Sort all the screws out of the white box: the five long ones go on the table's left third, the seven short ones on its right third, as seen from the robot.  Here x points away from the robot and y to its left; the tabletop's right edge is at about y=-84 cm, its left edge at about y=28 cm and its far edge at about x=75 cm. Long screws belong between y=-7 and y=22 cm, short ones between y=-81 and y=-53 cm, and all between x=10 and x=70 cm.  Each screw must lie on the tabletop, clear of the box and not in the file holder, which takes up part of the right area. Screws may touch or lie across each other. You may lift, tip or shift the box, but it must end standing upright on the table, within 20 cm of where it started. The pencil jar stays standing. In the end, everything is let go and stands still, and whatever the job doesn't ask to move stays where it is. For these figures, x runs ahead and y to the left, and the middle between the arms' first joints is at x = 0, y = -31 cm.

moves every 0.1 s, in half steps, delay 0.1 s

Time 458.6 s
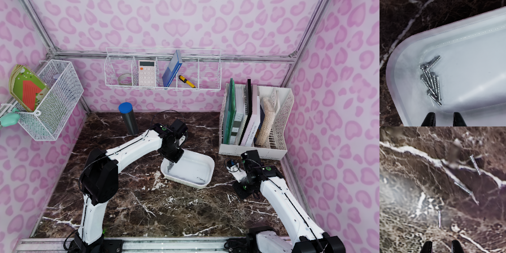C550 R557697329491598519586498551018 L485698367508598518584503446019

hold
L484526499490492504482
L469552495479484509482
L471548494479486509494
L477558494485490504500
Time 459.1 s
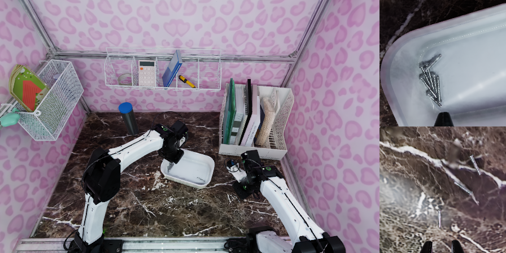C550 R557697329491598519586498551018 L482704367503599511586503449000

L487558496492494499500
L495558495
L497558496
L498548498
L500538500
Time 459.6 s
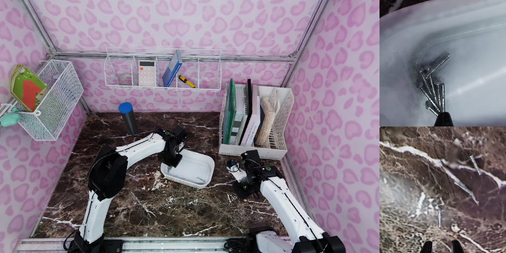C550 R557697329491598519586498551018 L482712366502600510587503450000

L498530498
L496526499
L497524492
L498520490
L502518488
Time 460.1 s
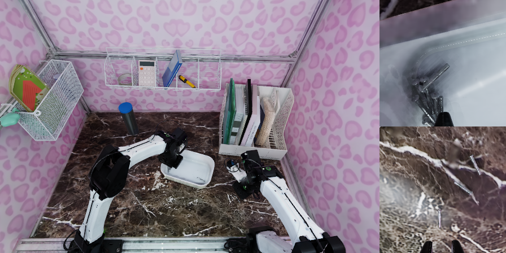C550 R557697329491598519586498551018 L482715367503599511587503451000

L506516485
L507516483
L511512482
L515510479
L515510481
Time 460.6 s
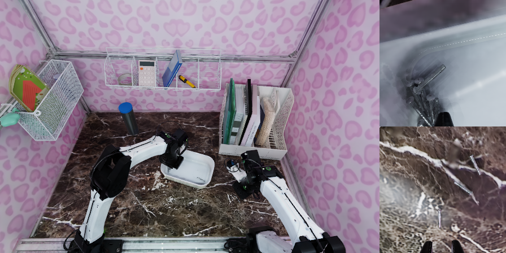C550 R557697329491598519586498551018 L484716366503599511587503452000

L512502484
L506494489
L503470491
L503446493
L501452494
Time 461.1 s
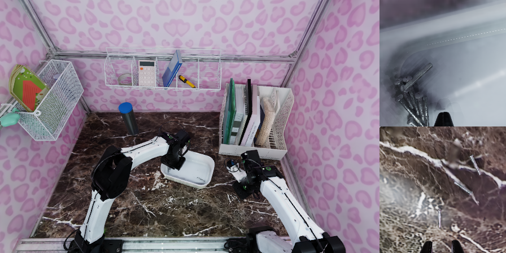C550 R557697329491598519586498551018 L485713365503599510588503452000

L500466490
L496482486
L498484488
L501484492
L501484492
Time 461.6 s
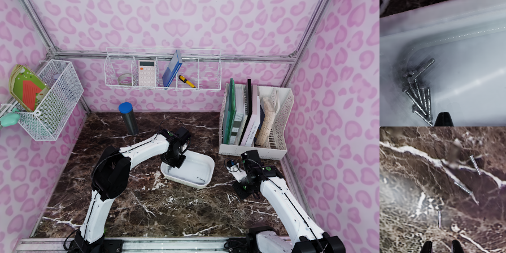C550 R557697329491598519586498551018 L485711365502600509588503452000

L501484494
L501484496
L502486498
L502492498
hold
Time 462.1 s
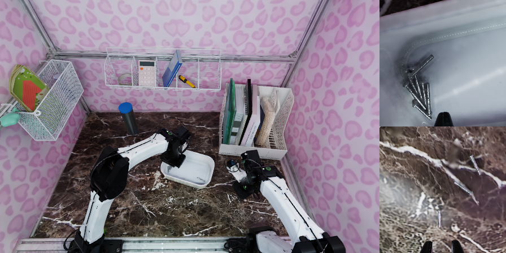C550 R557697329491598519586498551018 L486709365504599510588501452000

L497504496
L498504498
L498504498
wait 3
L483508507511492504514
L472510513519484505513
L472508517521484505510
L490506528520488501500
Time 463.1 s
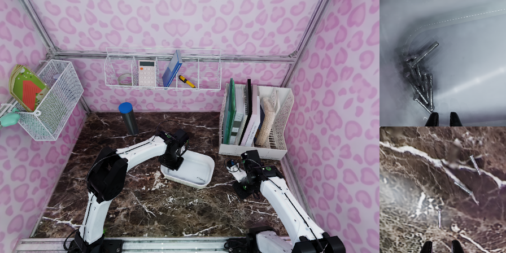C550 R557697329491598519586498551018 L481712362500599512590505456013

L501508532516492499500
L502516524512496500500
L499518518508496501500
L498522514506498501500
L498522514506498501500
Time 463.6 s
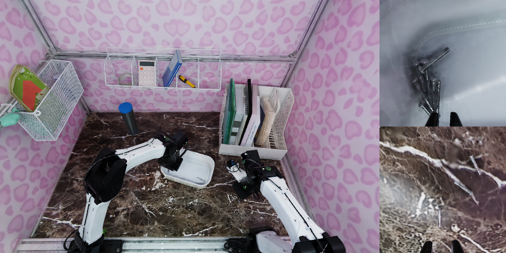C550 R557697329491598519586498551018 L482713364501599516591505458013

L498526514507498503500
L498526512
L498522514
L498520512
L496520511
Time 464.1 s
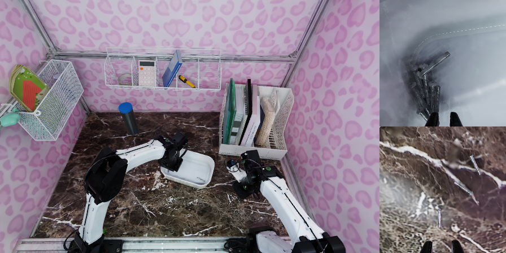C550 R557697329491598519586498551018 L482714364502598517591505459013

L495520509
L495520509
L495520507
L496518503
L496512503
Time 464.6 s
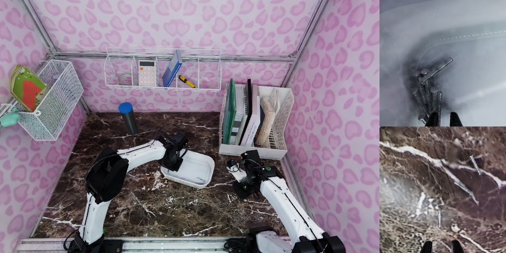C550 R557697329491598519586498551018 L482716365500598518591508459013

L498504500
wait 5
L504504497498504498500
L509506494495508495500
L515506494495510493500
L521508491494514491500
L519508493495512493500
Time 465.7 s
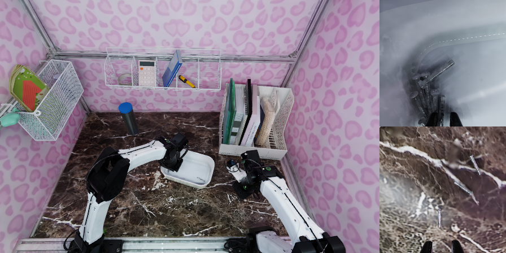C550 R557697329491598519586498551018 L482716366500598519590508458013

L517508491495510493500
L515508492493508493500
L515506492493508493500
L515506492493508493500
L515506490493508493500
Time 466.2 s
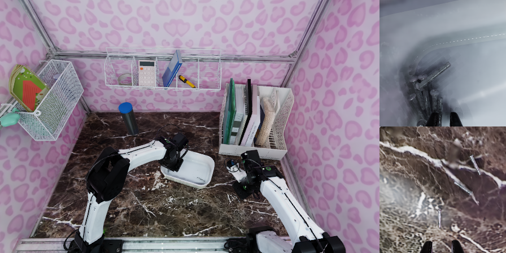C550 R557697329491598519586498551018 L482716366501598519590507456013

L513506492495506495500
L511506492495504495500
L509506493495502497500
L507506493
L505506493
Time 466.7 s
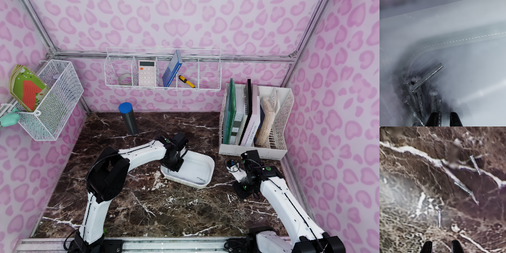C550 R557697329491598519586498551018 L484716366504598518589505454013

L501508494
L501506494
L501506494
L499506494
L499506494
L499506494
L499506494
L499506494
L499506494
L502506500498500500506
L505506507498500500506
L507506507
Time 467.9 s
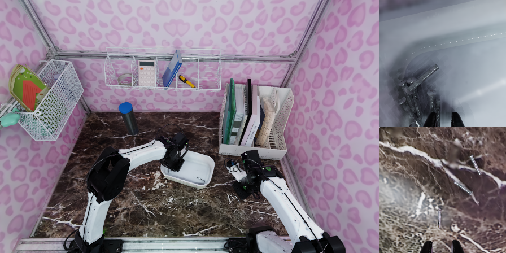C550 R557697329491598519586498551018 L485716365506598517589503454019

L509506507
L510506498
L514506496
L515502494
L517502491
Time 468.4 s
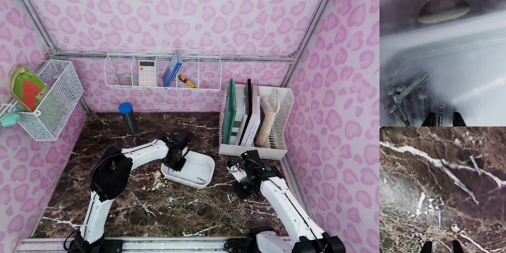C550 R557697329491598519586498551018 L488717366507599515588501453019

L511492492503498506500
L505484495501496506500
L495468493501496506500
L487454494503496506500
L476440490505496503500
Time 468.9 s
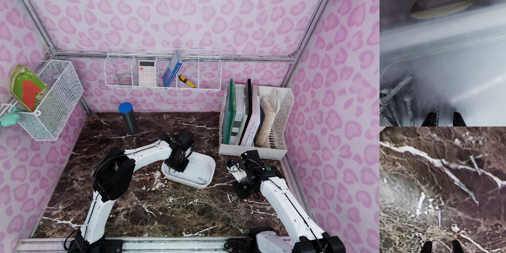C550 R557697329491598519586498551018 L490717364507599514588501452019

L469426485507496503500
L470428491509496503500
L478428501512494502500
L486436512514494500500
L488442514514494500500
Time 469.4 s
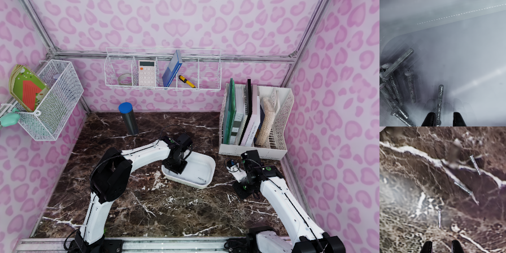C550 R557697329491598519586498551018 L488715360505599510587501451019

L490442516516494499500
L490442516516494499500
L492446515516496498500
L492458513512496500500
L493478509508498501500
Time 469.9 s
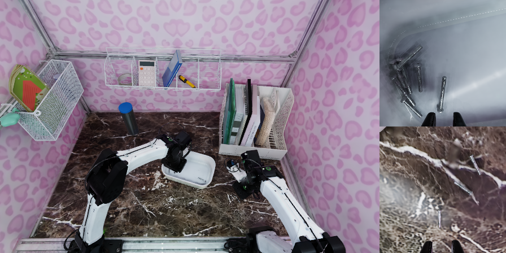C550 R557697329491598519586498551018 L487708361506599515588501453019

L495498505
L496504503
L498504500
L500504500
L500504500
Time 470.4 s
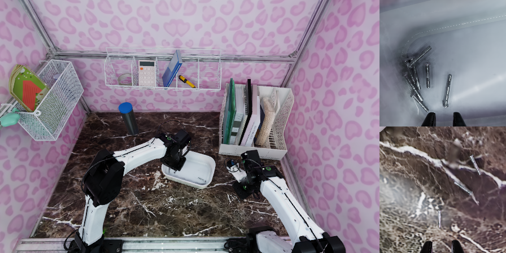C550 R557697329491598519586498551018 L486708362505599516588503453019

L500504500
L500504500
L500504500
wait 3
L507516503500508498500
L511528504501516494500
L509526503501516496500
L511530502499514496500
L511526504499510496500
L509530503499506496500
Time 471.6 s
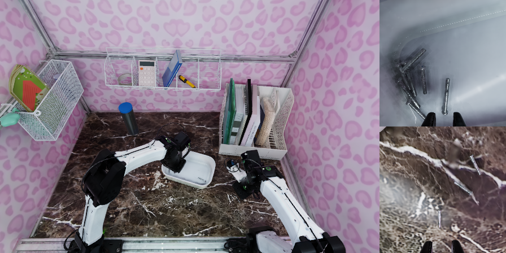C550 R557697329491598519586498551018 L487711362507598518586503449019

L504534499
L504534499
L504534501
L504536501
L502536500496504501500
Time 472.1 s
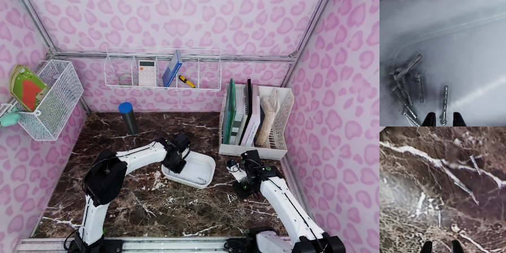C550 R557697329491598519586498551018 L487714362508598519586503448019

L502530498496504501500
L502524498496504501500
L502520498496504501500
L502520498494504501500
L502520498494504501500
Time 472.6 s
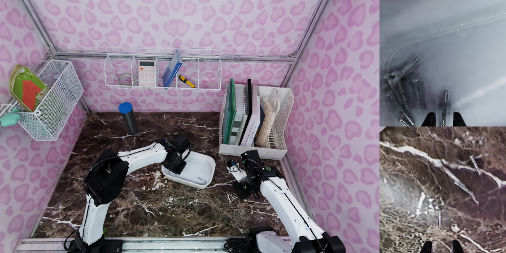C550 R557697329491598519586498551018 L488715362508598519585503448019

L502520498494504501500
L502514500
L502504502
hold
hold
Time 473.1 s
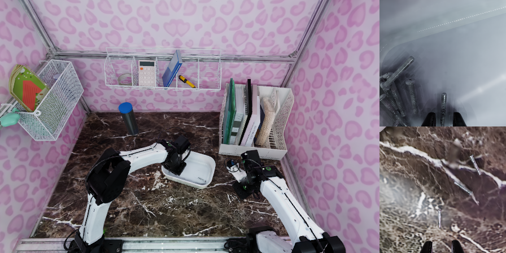C550 R557697329491598519586498551018 L488717362508598516584502446019

hold
hold
hold
hold
L498502500500498500482
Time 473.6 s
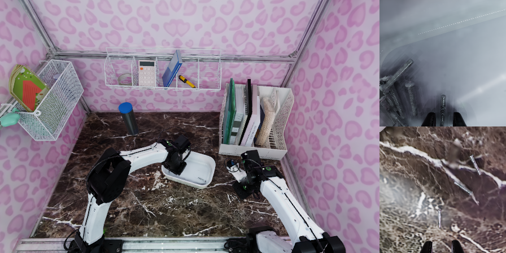C550 R557697329491598519586498551018 L488717362508598516584502446019

L498502500500498500482
L498502498500498500495
hold
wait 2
R480492511500508500500 L498472498
R461484522500516500500 L498442498
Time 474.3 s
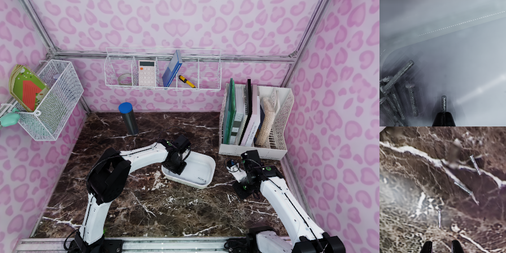C550 R557697329491598519586498551018 L488717362509598516584502446003

R444476533498522500500 L500414498
R461476533500522500500 L502416502
R461476534502526500500 L492402501504502497499
R457476533500530498500 L477392496502504500499
R445474539500528498500 L471376496504506497499
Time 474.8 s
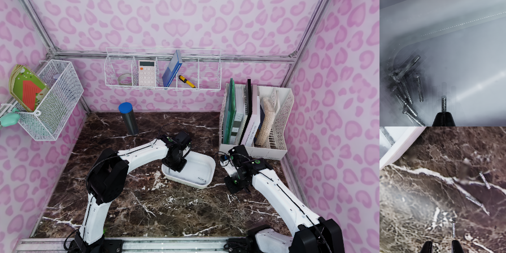C550 R545694335491598518591500542018 L486709362505599513584503446003

R442476542500532498500 L453374499505510495499
R443480539502534498500 L436388494506514497499
R445482537500534498500 L425404487502516498499
R443486539502534498500 L416430483500518500499
R442488542502534498500 L411454477500520500499
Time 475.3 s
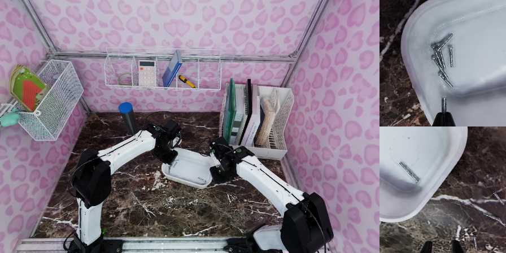C550 R533691341494598519596501529018 L475695363507599514583502444003

R441492540502532498500 L411468476500520500499
R441494540502532498500 L414478479502520498499
R441496540504534497500 L421482486505522495499
R441500538504532497500 L425488489507522493499
R441504538504532497500 L430494495509522493499
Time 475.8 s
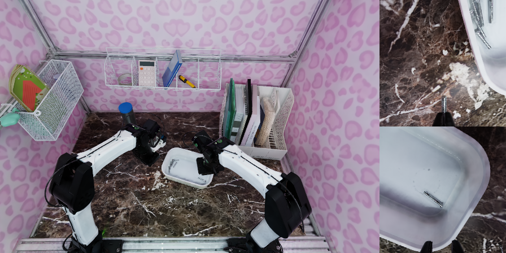C550 R520690349496598520599502513018 L455697359505600508579501438003

R441506540506532497500 L433498496511522492499
R441506540506532497500 L435502498511524492499
R441508540506530499500 L435502500511524492499
R441510540506530499500 L434502502513524492499
R443510539506530497500 L436502502513524492499
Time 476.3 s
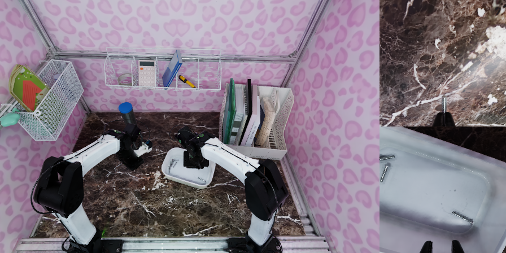C550 R507692356497597522600504496018 L438704357507600505574499433003

R441512540508530497500 L435502500515524492499
R441514538508530497500 L436502502515524492499
R449516534506528497500 L440500503515522492499
R466514526506522497500 L462490506515520492499
R475514520505520495500 L473488506515520494499
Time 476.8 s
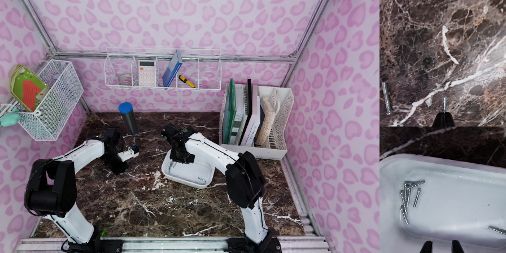C550 R495694364498597526598507481018 L422710356510599506570497428003

R478512518505518495500 L479488505515518494499
R473512520505516495500 L476488504513516494499
R476514518505512495500 L476486504511512494499
R482514515503510493500 L483484505511512494499
R487512510503510493500 L490486504509512494499
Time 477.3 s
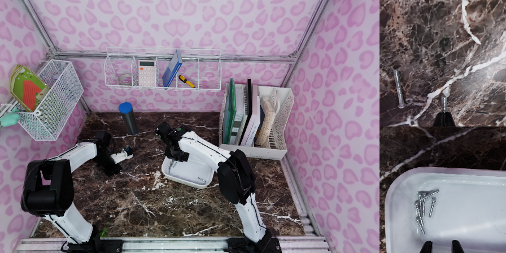C550 R490695367499596527596509473018 L416712356512599508566498425003

R487510510503508493500 L494486501509510494499
R489512508503508493500 L494488501507510495499
R487512508503506493500 L494490499507510495499
R489514508503506493500 L494490499507508495499
R493512505503504491500 L498488498506508497499
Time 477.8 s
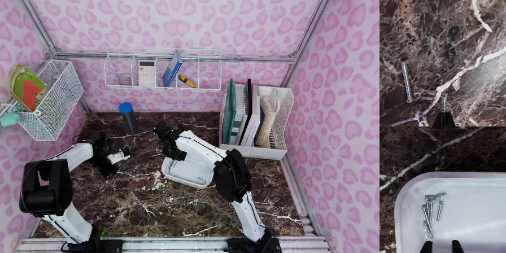C550 R487696369499596528595510470018 L413713356513599509563499423003

R496512503503504491500 L504486499506506497499
R498510502503502491500 L508484501506506497499
R498510502503502491500 L508484501505504495499
R498510502503502491500 L508486501503504495499
R498510502503502491500 L508484501503504495499
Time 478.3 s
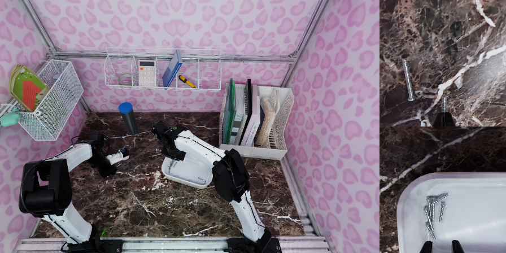C550 R487696369500596528595509469018 L413713356513599510562499422003

R500510500503500493500 L506486501504504497499
R502506500 L504486501
L502486502
L502490502
L502496500
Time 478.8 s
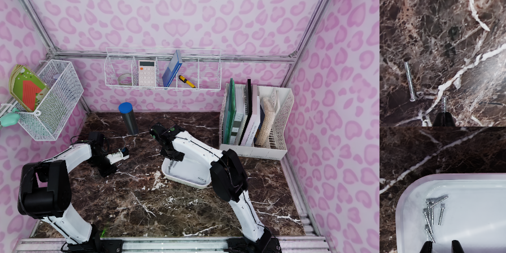C550 R487697369503595530595507469018 L414712357515598512561501421003

hold
hold
hold
hold
R504502497
R498528498498504500500 L498506502
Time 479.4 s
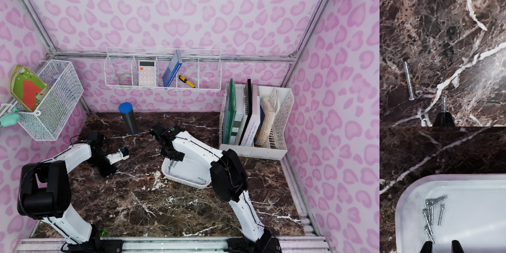C550 R487697369503596529595507469018 L414712356515598511561500421003

R492552499498506500500 L498510502
R490568502 L498516502
R488572504 L500518500
R489560506 L500522498
R485534510505502505500 L499522496
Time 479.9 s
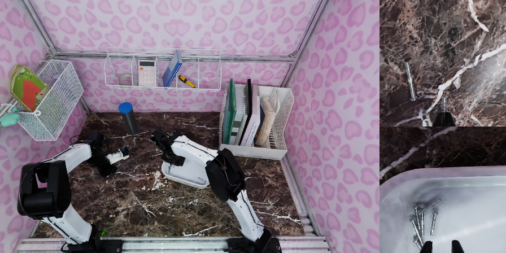C550 R488708367506596526594503466018 L414712357515598512561501421003

R486524512505500505500 L499524496
R487524510505500505500 L499526496
R491528507 L501528494
R493530505 L501530492
R493520505 L501528492
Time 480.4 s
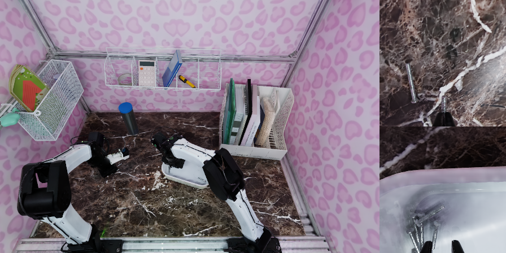C550 R487712368505596528594505466018 L414713357515598513561502421003

R493520505 L499528494
R494520503 L499530494
R494524503 L499532494
R494524503 L501530492
R494518503 L501526492
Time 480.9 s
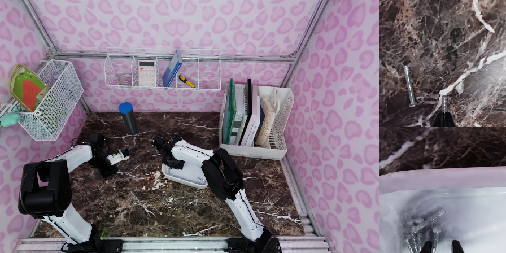C550 R487716368504596528594506466018 L414714357515598513561501421003

R494512503 L501524492
R494506503 L499522492
R494506503 L499522492
R494506503 L501518494
R494506503 L501510496
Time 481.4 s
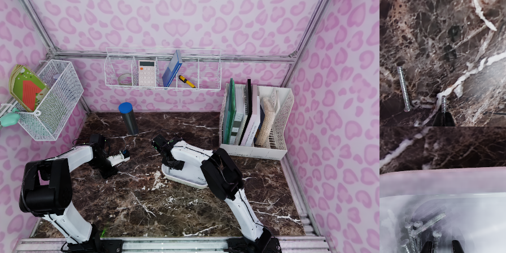C550 R486716369504596529594506466018 L414717356515598511561500421003

R496506503 L500504500
R498506500
R498506502
R498506500
R498506500
R498506500
R498504500
R498504500
R498504500
R498504500
R498504500500500500481 L498500500500500500518
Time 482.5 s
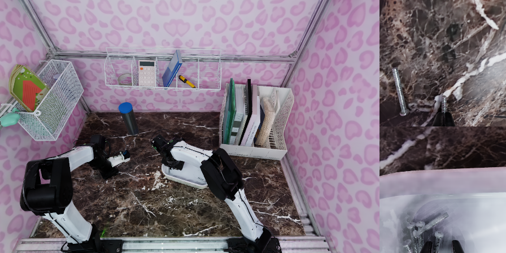C550 R486716369504596529594506466011 L414717356515598511561500421005

R498504500500500500481 L498500500500500500518
R498504498498500500495 L500500500500500500513
R499500496
hold
R501500496
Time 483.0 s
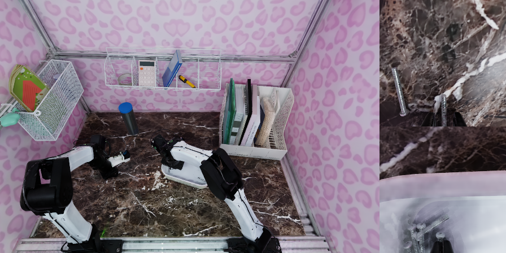C550 R486716369504595530594507466002 L414717356515598511561500421019

R501470496
R501440496
R503412493
R505406493
R520388487496492499498 L524464498502506500500
